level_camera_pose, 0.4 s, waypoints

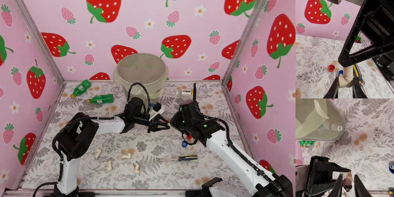R 118 688 437, -31 74 60, 79 55 -27, 22. L 85 723 438, 97 17 -18, -14 -22 -96, 23. Camera 875, -1 76 64, 100 1 0
R529672359469574560579555473022 L521681359597517482486478404023

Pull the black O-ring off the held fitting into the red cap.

R530671358467572561579557475022 L521682361597519484489477403013
